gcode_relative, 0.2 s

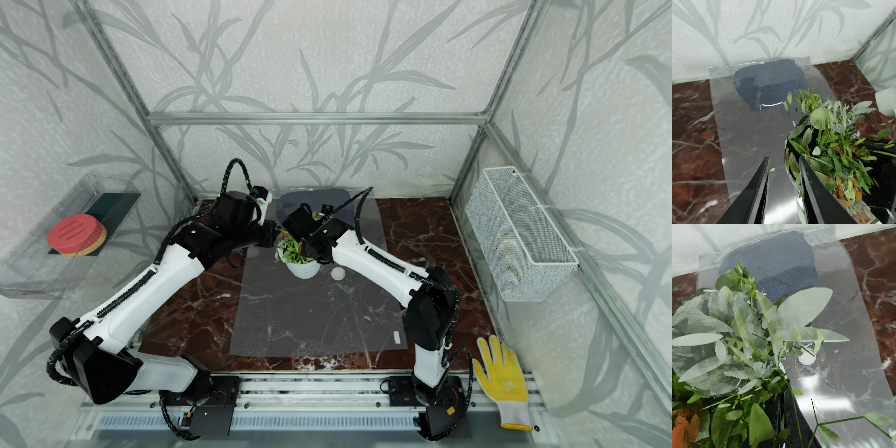R 339 -21 211, 57 2 -82, -13 -98 -12, 6. L 350 113 286, 68 -32 -67, -30 -94 14, 31. Camera -129 -69 883, 64 1 -77, 0 -100 -1

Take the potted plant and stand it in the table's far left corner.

T1 G91 G1 X-0.8 Y0.9 Z-1.0 A0.0 B0.0 C0.0 S0.0
T2 G91 G1 X0.0 Y0.0 Z0.0 A0.1 B-0.2 C0.2 S29.9
